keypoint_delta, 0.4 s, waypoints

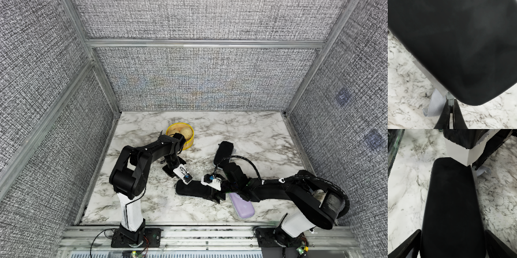R 62 836 317, -80 59 12, 13 -2 99, 79. L -78 854 392, 16 97 -18, -72 -1 -70, 3. Camera 877, 0 77 64, 100 0 0

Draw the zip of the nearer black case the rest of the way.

R500500500502500518498500482 L511502504503500502497499495
